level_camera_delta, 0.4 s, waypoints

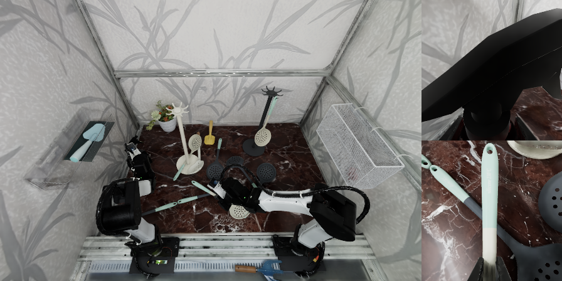R 23 811 325, -58 73 36, 52 0 85, 13. L -393 717 511, -59 18 79, 80 0 60, 49. Camera 869, -1 77 64, 100 1 0

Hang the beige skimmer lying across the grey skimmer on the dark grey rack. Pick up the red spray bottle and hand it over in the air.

R534471478490528494487 L600449472501561501459
